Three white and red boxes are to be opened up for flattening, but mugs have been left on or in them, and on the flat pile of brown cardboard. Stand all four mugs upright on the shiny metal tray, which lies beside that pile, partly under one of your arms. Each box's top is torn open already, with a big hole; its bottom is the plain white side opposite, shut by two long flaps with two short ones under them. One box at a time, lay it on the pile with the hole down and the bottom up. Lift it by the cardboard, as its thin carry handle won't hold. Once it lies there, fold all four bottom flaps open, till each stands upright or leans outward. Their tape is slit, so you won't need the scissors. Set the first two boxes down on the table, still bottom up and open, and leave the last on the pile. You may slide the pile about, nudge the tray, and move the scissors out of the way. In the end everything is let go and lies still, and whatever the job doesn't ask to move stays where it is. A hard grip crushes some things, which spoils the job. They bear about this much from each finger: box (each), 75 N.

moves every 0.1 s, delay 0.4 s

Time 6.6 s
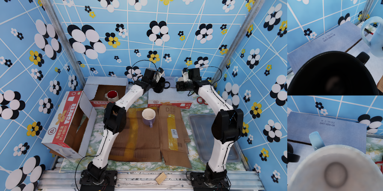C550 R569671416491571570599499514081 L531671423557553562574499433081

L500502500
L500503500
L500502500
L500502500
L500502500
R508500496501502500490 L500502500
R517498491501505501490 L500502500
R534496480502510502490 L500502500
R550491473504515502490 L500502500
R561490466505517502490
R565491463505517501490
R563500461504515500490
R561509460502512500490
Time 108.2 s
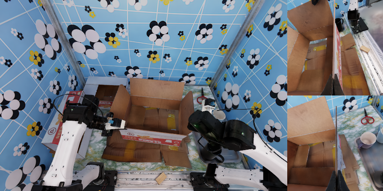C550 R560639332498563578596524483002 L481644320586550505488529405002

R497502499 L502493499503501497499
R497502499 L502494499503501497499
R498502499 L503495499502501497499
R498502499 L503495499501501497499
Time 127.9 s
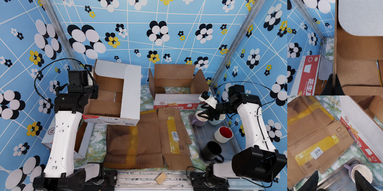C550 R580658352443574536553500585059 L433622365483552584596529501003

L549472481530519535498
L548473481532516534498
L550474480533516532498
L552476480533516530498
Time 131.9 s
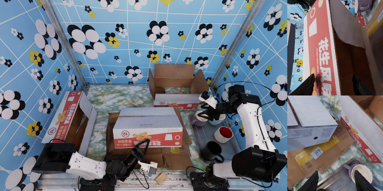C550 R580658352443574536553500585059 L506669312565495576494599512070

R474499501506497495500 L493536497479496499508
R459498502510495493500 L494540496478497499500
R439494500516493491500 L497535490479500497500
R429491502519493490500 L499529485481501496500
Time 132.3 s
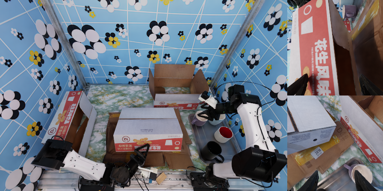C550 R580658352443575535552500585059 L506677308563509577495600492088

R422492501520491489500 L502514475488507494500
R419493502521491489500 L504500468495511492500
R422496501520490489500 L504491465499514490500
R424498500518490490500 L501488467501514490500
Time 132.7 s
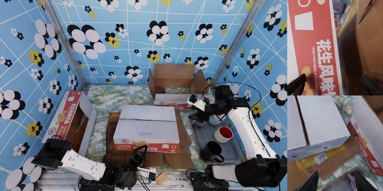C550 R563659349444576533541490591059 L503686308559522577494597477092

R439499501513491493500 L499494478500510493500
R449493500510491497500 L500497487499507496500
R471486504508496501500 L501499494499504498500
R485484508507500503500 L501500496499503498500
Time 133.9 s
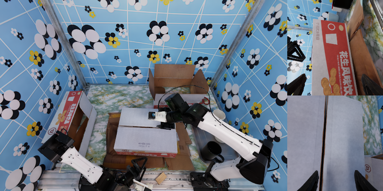C550 R520662340448579532504465593059 L504687294574519565497597475092

L501501498
hold
hold
hold
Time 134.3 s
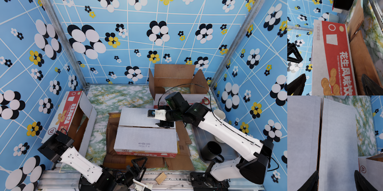C550 R519660342446577535505462592059 L504687293575519563498596473092

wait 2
R494507503502501499500
R488513507504503498500
R480524510504504497500
R477537512503505495500
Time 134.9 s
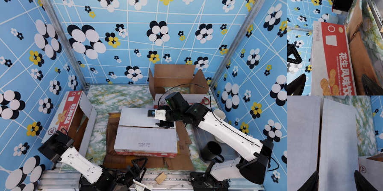C550 R519660342446577535505462592059 L504687293575520563498596473092

R482542509501503494500
R489538505499502495500
R496529504
R498525504500500499500
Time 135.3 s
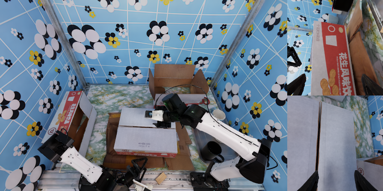C550 R513662343447576539506458591059 L504687293575520563498596473092

R500526504
R500526504
R502522505499500497500
R503518504498499496500
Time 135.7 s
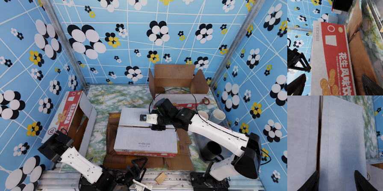C550 R510670343450577539506458591059 L504687293575520563498596473092

R504516505498499496500
R505514506498499496500
R504513506498499497500
R504513508498499496500
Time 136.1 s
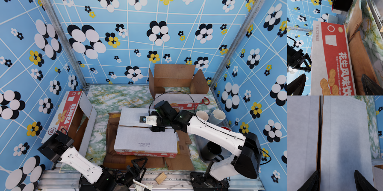C550 R510674344450577539506458590059 L504687293575520563497596473092

R505507509501500495500
R506501510504500494500
R505494511507500495500
R505489511509500495500
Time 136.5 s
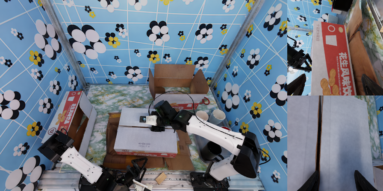C550 R510674344449577538505459591059 L504687293575520563497596473092

R504484512512500495500
R504481513514500496500
R503478512514500496500
R503475512512500497500
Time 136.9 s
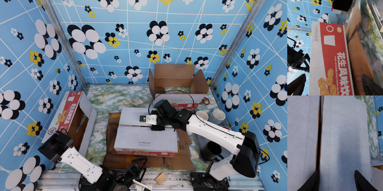C550 R510673345450577540504457590059 L504687293575520563497596473092

R502471514511500499500
R501470514509500501500
R502480511506500500500
R503488508504500500500
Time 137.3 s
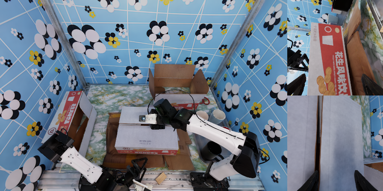C550 R510669347453575546502448585059 L504687293575520563497596473092

R504495506503500499500
R504498505503501498500
R504498505
R504498506
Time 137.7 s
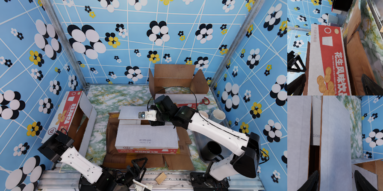C550 R509662349451571550502443582059 L504687293575520563498596473092

R503498505
R503498505
R503498504
R502499503
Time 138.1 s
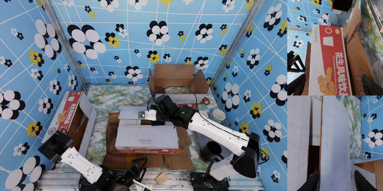C550 R509662349451571550501443582059 L504687293575520563498596473092

R502499503
R501499502
hold
hold
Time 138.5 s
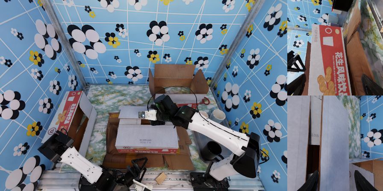C550 R510662350453571552501442581059 L504687293575520563498596473092

hold
hold
R502502492492496502500 L507498498495503502500
R505504484484494504500 L515496496490505503500
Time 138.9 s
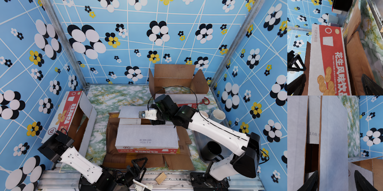C550 R511662351453571552501441581059 L504687293575520563498596473092

R507503487484493505500 L529488492478507504500
R505504489486492505500 L538483491469508504500
R500505498497492506500 L542476491462508504500
R495504508506492507500 L541477491459508505500
R496499509506491506500 L527481497460507509495
R497492509501490504500 L514485501460506511495
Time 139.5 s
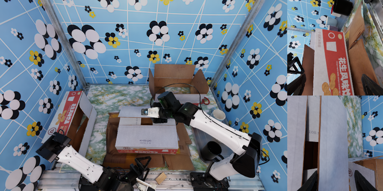C550 R513661352450573546503449586059 L512679292576528558498591459092

R497481513498490505500 L495489509461506515495
R494474516496489506500 L482492513462507517500
R492479520493489506500 L470494518464508519500
R491487521491488505500 L462496519465509518500
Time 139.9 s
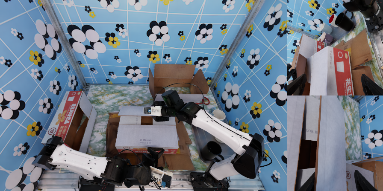C550 R515660356445569547502444583059 L525664295578545544499570429088

R491496524488488506500 L460499518466511515500
R491500526487488506500 L460500516466513511500
R492508529486489506500 L462505516466514505494
R493514531486490505500 L463507516466515499494
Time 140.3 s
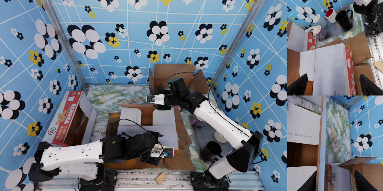C550 R515646368438562548503441581059 L519654309571564530499544410086

R494519527488493503500 L463517517467515493494
R494521524490495502500 L465523518468514487500
R492519508492495501500 L466529515469512485500
R491516497492494501500 L468530514471509485500
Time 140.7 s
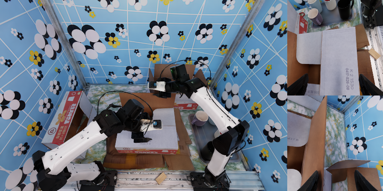C550 R516642384433560543504444583059 L506653325565575512499516401081

R491515490492494501500 L476523512477505488500
R490514490492494501500 L482517513483501491500
R490517491492495501500 L493503503489500492500
R491518491492495501500 L499495496493501492500
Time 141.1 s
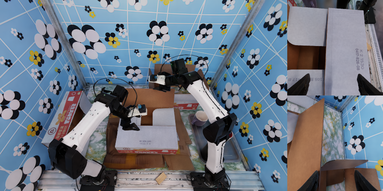C550 R517644392432560543505446584059 L492665338568572488497486401078

R492517492493496500500 L503491491494501492500
R494513493494497500500 L504491491494501493500
R496510495496498500500 L504492492494500493500
R498506497 L504493492494500493500
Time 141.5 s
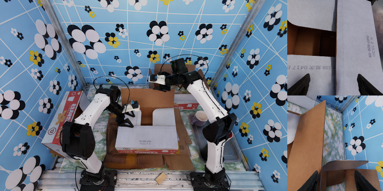C550 R516644391431560540504447585059 L486672344569570481497476403078

R499503498 L503494493495499494500
L502496495496499496500
R499497500 L502499497497499497500
R499495500 L501501498
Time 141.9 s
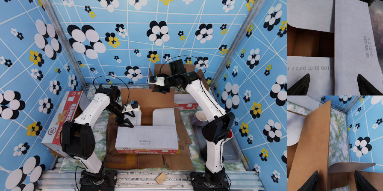C550 R515647390430562536502452588059 L487670343571567479495475403078

R499495500 L500502499
R499495501 L499503499
R500495501 L499503499
R500495501 L499502499
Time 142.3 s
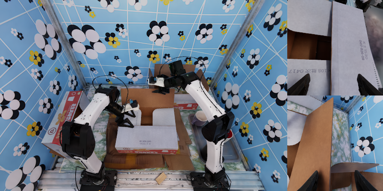C550 R515648390430563535501453588059 L487668342574564478495473404078

R500496501
R500496501
R500496501
R501497500
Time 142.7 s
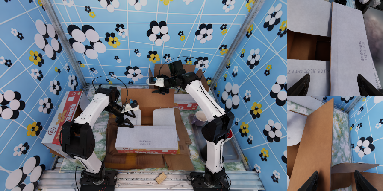C550 R515648390430563535501453588059 L487669341574563477495471404078

R501497500
R501497500 L511502498494499502500
R501498500 L523504495487497502500
R507490496505503496500 L537506491480497503500
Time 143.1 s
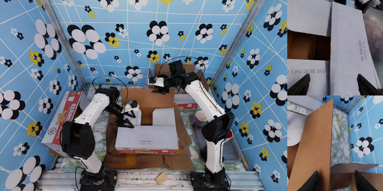C550 R515648390430562535501452588059 L487669341574563477495471404078

R514483493509506492500 L547506488477498502500
R519475487513510489500 L538508488484499501500
R522470482514512489500 L525509491493500499500
R522475482509521494500 L513512489498499498500
R521482486505529500500 L507517486
